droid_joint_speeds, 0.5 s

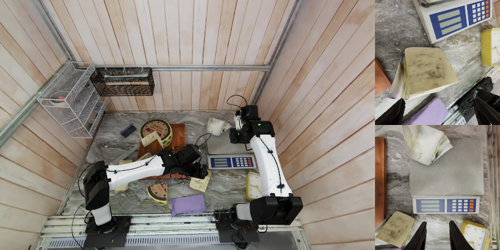R joints -2 79 87 -70 -1 -1, 317 -314 258, 46 1 -89, -1 -100 -1, 27. L joints -63 107 86 -37 5 -46, 199 -126 138, 15 -52 -84, -36 -82 44, 93. Camera -114 -66 890, 63 -2 -77, -2 -100 0

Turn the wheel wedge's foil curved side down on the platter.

[0.00, 0.00, 0.00, 0.00, 0.00, 0.00, 0.72, 0.05, -0.01, -0.23, 0.22, 0.03, 0.07, 0.01]
